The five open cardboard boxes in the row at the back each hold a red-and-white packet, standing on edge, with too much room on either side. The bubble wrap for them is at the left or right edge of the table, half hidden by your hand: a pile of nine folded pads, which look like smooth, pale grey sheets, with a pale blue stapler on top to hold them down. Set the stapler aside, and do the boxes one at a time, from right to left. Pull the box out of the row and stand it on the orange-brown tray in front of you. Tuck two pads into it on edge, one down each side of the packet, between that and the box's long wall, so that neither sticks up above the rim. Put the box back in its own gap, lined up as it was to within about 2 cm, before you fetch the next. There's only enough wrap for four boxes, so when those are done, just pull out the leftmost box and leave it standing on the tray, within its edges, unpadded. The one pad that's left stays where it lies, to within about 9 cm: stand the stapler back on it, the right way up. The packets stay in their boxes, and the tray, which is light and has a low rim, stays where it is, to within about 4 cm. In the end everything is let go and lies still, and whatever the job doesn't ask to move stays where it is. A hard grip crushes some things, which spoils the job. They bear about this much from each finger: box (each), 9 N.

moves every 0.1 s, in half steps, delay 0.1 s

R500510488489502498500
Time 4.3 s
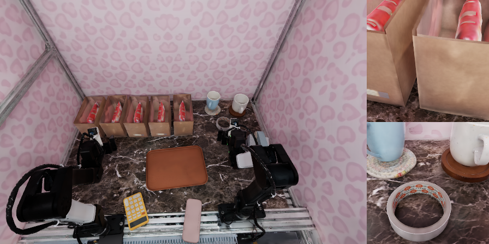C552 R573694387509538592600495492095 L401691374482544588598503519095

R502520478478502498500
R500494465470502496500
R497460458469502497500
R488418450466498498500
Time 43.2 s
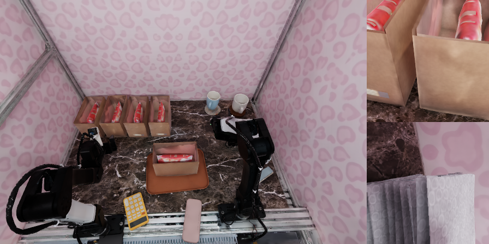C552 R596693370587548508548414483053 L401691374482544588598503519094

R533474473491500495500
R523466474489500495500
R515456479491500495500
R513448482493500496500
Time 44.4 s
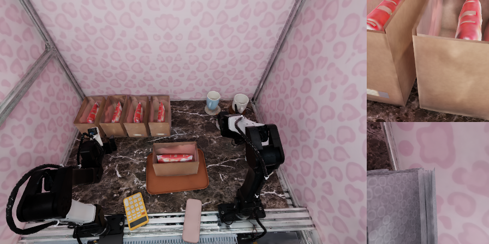C552 R599682368588547507548413486006 L401691374482544588598503519094

R452414475469464521506
R414426468459440536500
R375438458453418546500
R360448456449410548500
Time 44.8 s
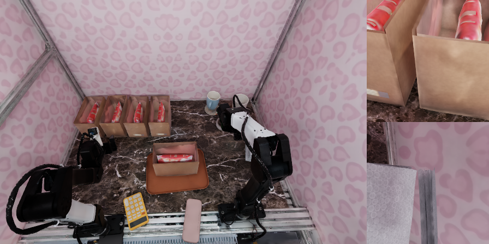C552 R589666368577559522560420506006 L401691374482544588598503519094

R357456454449406548500
R353460452447406547500
R347464450450406547500
R338464450454404547500
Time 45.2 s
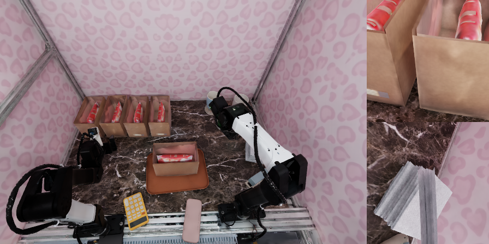C552 R566656367545580539564440548006 L401691374482544588598503519094

R331472450459406548500
R325476449461408549500
R319490450463412545500
R313504453464412543500
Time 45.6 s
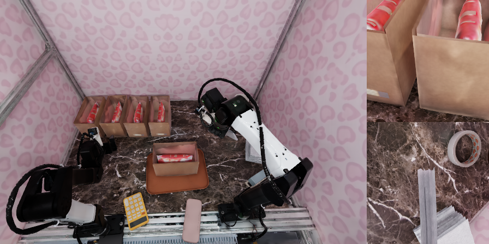C552 R539650364507592540546462580006 L401691374482544588598503519094

R314512451463414541500
R317508450466416540500
R335502459470426538500
R352502463475434534500
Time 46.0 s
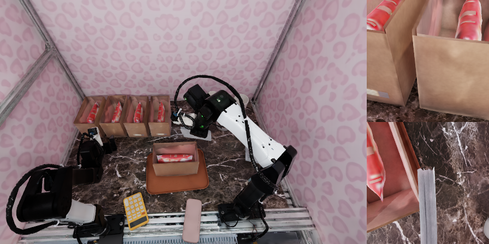C552 R513652360481595524520479596006 L401691374482544588598503519094

R394502477481452523500
R427504485488468516500
R460502489492480509500
R477502488493486507500
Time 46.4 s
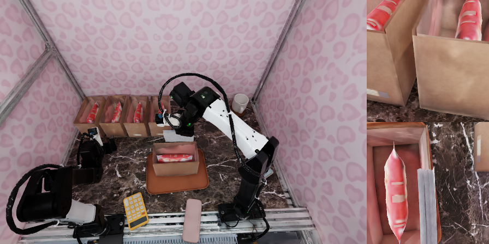C552 R497652359469594513501487599006 L401691374482544588598503519094

R486502489494490506500
R488506488494492506500
R488506488492492505500
R488506488492492505500
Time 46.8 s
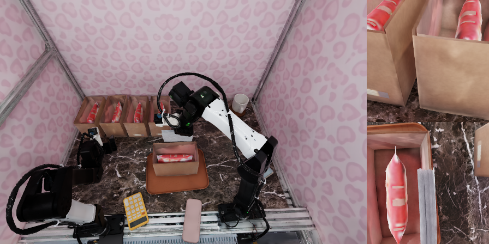C552 R496652359468594512500487599006 L401691374482544588598503519094

R490506489495494504500
R494506494496496502500
R497508498
R498506499
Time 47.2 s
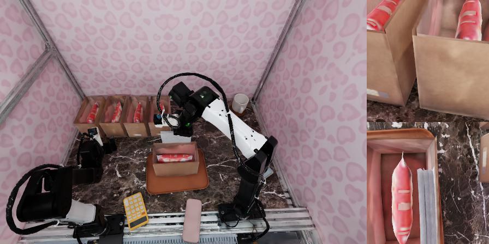C552 R495652357465593509497490599006 L401691374482544588598503519094

R499506502
hold
hold
hold
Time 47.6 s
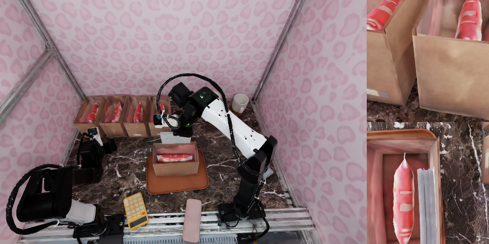C552 R494653357465593508497490599006 L401691374482544588598503519094

hold
hold
R492508509503498502500
R481514519507494507500
R474538524509492508500
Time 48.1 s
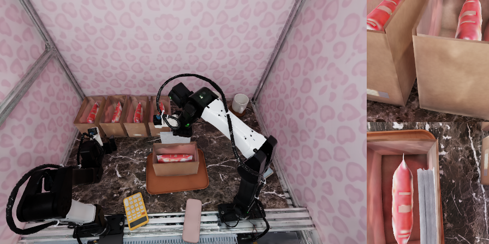C552 R494654358465593509496489599006 L401691374482544588598503519094

R470554529509490508500
R477566526509494508500
R482564522508498510500
R490564517508500510500
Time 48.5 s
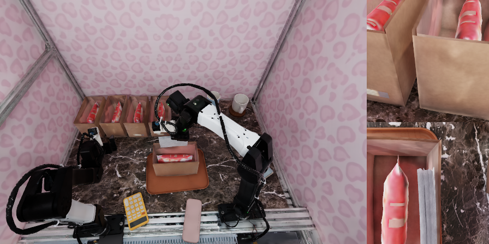C552 R491669359466594506492490599006 L401691374482544588598503519094

R492554516510500511500
R492538516512500512500
R492528516512500512500
R494526517512502512500
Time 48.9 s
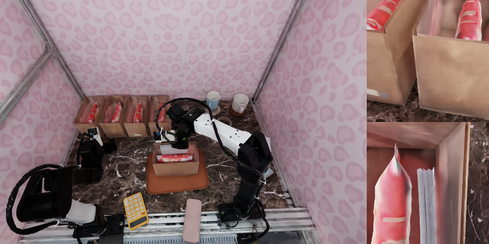C552 R491683359467594505491492599006 L401691374482544588598503519094

R497530517508502510500
R503526511506502506500
R506518506502502504500
R504506505
